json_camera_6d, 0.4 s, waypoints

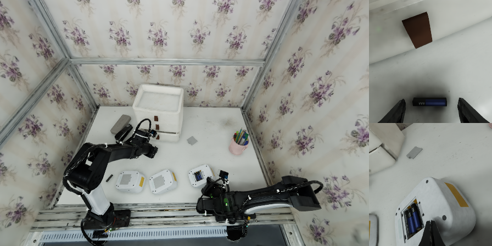R 127 295 828, -16 -36 92, 89 35 29, 0. L -199 159 973, 24 15 96, 88 39 -28, 60. Camera 882, 3 -64 -77
{"right": {"position": [0.127, 0.295, 0.828], "rotation": [0.432, -0.861, -0.268, 0.888, 0.354, 0.293], "gripper": 0.000}, "left": {"position": [-0.199, 0.159, 0.973], "rotation": [0.417, -0.908, 0.035, 0.877, 0.391, -0.278], "gripper": 0.060}}

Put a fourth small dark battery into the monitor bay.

{"right": {"position": [0.127, 0.295, 0.828], "rotation": [0.432, -0.861, -0.267, 0.888, 0.354, 0.293], "gripper": 0.000}, "left": {"position": [-0.201, 0.168, 0.985], "rotation": [0.404, -0.914, 0.032, 0.882, 0.380, -0.278], "gripper": 0.061}}
